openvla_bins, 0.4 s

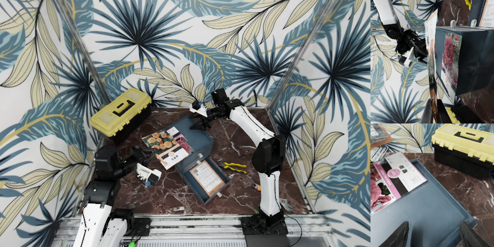R 33 -6 846, -87 33 38, -2 -78 62, 68. L -122 112 667, 72 -33 61, -22 74 64, 3. Camera 894, 1 -63 -78

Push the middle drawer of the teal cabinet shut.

128 133 135 129 128 128 199 128 128 128 128 128 128 0
